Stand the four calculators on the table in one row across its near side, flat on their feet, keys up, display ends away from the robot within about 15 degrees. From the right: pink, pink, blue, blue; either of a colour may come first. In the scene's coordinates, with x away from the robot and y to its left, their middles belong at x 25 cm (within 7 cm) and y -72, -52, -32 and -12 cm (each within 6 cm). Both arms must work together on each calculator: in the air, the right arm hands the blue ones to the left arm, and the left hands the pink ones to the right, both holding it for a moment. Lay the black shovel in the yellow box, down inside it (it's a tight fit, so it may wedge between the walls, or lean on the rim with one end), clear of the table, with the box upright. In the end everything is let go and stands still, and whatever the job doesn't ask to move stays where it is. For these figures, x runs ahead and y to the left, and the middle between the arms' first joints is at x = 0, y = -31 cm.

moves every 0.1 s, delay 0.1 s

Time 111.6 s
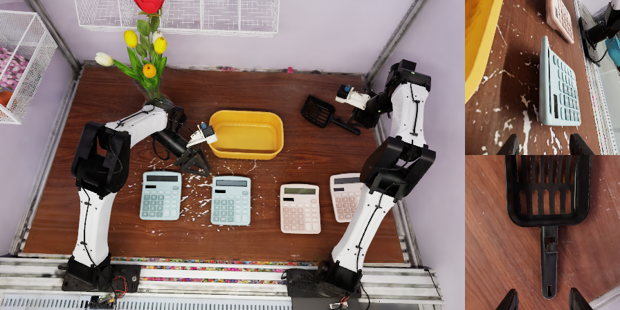C564 R603693378479595524549489586045 L486699332574545450497428431045

R499502506503497501500
R499502506503498501500
R499502505502498501500
R500502504
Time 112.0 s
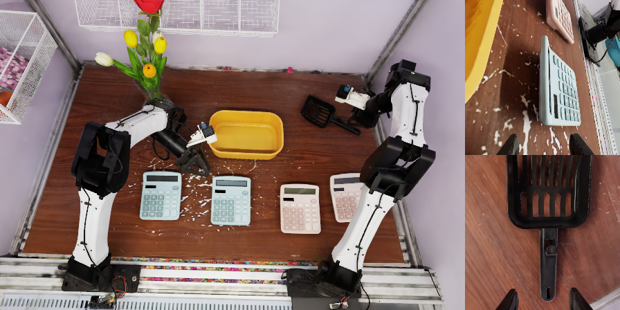C564 R602693379478594525548488587045 L486699332574545450497428431045

R500501502
hold
R500498500
R500498500
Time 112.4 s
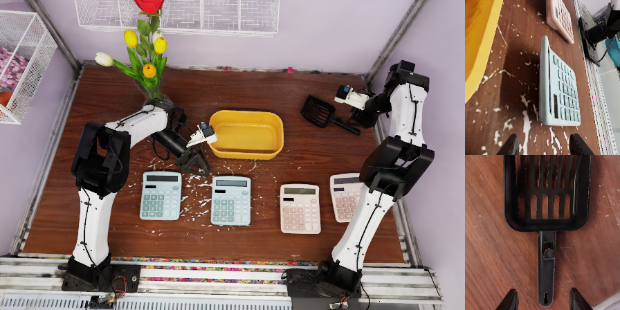C564 R602694380477594525547488587045 L486699332574545450497428431045

R500498500
R500498499
R500498500
R500498500
R500498500
R500498500
R501498500
R501498500
R500498500
R500498500
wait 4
R499507503500500500493 L499497499503500503500
R498517506500501500493 L499495497506501506500
R495528509 L497490497513501511500
R493539510 L497480500520500514500
R493541510 L498471504525499516500
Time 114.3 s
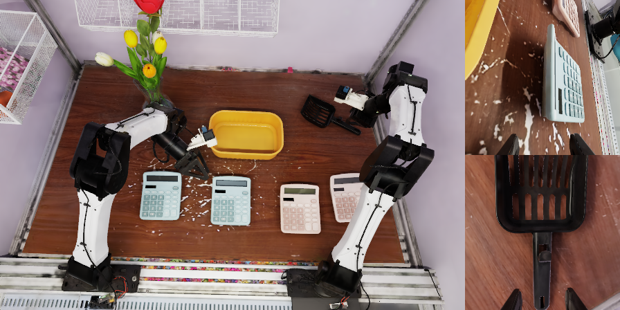C564 R603696381477594527548486587039 L484701330571551451502429430045

R490543511 L497469509527497516500
R490542508 L492473509526495518500
R491538505497501501500 L488476507525493519500
R494530502497501501500 L481475505524494520500
